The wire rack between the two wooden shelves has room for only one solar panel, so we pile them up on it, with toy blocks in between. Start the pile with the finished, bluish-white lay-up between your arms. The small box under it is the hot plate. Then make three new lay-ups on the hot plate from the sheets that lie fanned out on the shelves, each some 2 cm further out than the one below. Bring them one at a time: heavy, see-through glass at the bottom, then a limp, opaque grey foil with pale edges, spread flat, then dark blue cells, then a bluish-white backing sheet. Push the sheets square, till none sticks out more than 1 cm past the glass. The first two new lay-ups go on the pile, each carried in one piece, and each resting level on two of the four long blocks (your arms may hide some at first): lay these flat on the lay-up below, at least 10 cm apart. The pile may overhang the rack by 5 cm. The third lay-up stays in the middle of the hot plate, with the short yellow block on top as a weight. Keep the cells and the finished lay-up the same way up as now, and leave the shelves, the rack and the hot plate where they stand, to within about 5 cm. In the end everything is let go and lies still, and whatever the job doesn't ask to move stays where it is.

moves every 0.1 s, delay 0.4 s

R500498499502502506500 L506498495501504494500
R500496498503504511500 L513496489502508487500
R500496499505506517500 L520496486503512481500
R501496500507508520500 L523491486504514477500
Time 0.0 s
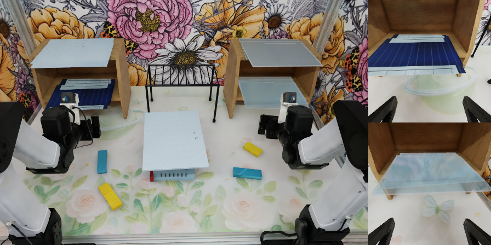C541 R577638413509530595600498491090 L420637408495526596600499505091

R503496501508509522500 L526488489505515475500
R503497502508509523500 L528485489505516474500
R502497502508509524500 L529484489504516474500
R502496502509509524500 L529484488503517474500
R502496502509509524500 L528486487501517475500
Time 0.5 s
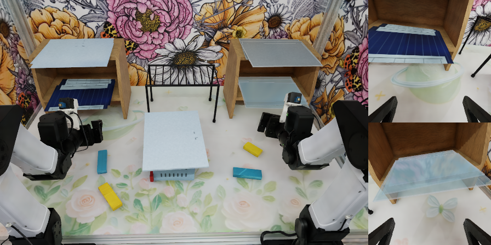C541 R577637413509529595598513486090 L424640403508528596598482497091

R501497502509508524500 L528488486499518475500
R501496502509508523500 L527491486497518475500
R500496502510508523500 L527492485495518476500
R501496502510507523500 L527492484494518476500
R501497502510507524500 L527491483493519477500
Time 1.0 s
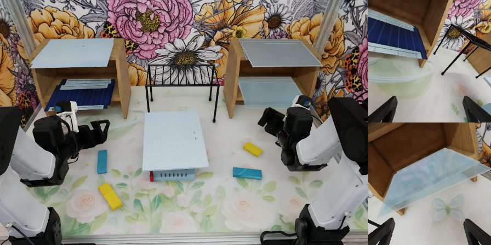C541 R579637414512525596589541479090 L433637399532521592586454480091

R501496502510507524500 L526492483492519478500
R502495502510507524500 L525493482491519478500
R502495502510507524500 L526492482490519479500
R501495503510507524500 L526491482489520480500
R501495504509507524500 L526489483489520481500
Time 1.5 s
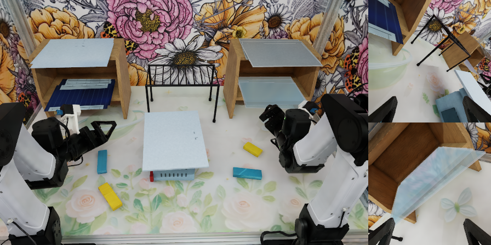C541 R579637415513521597572565476090 L442637395555516582564429471091

R501494505509506524500 L526489484488520482500
R501493506510506523500 L525489485487520483500
R501493508511506523500 L525488484487521484500
R501493509512506523500 L523489484486521485500
R501492509514506523500 L522490483486521486500
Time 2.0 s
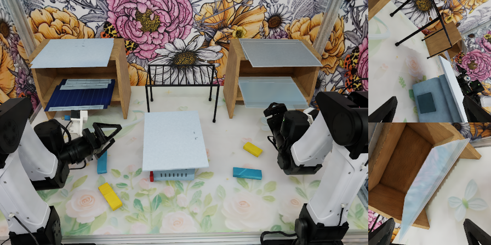C541 R580637416516517597549584477090 L450637389573511567538411474091

R501492509515505523500 L522490483485521487500
R501493509517505522500 L522491483484521488500
R503491514516504519500 L525491487486518490500
R504489517514503515500 L525492491489515493500
R505485519513502511500 L523493494492511495500
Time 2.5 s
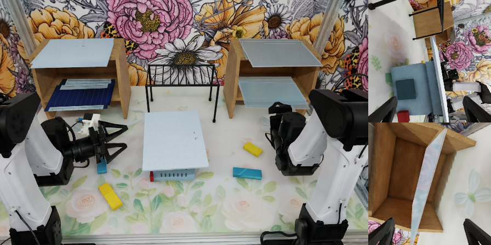C541 R581638417518515597525595481090 L458636385586507550516402485091

R505487514510502507500 L516493498496507496500
R504492512506501504500 L512495501498504498500
R505495510504501502500 L511496502
R505495512503501501500 L511495504
R504498510 L509496505
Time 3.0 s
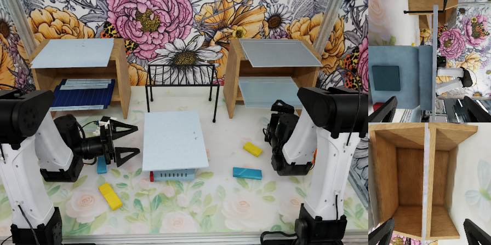C541 R582639422519506598502600493090 L468635381595503530502400502091

R504499510 L508496506
R504501510 L508497506
R504502510 L508498506
R503503507499500500480 L506498506501499499480
R502505504499500500480 L503499505501499499480
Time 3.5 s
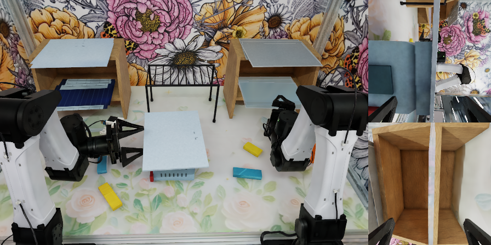C541 R583636426520502598500600498090 L472635381597502526501400504091

R501505503499500500489 L502499504501499499489
R501505503 L501497504
R501503503 L501496503
R501501502 L501497503
L501497503
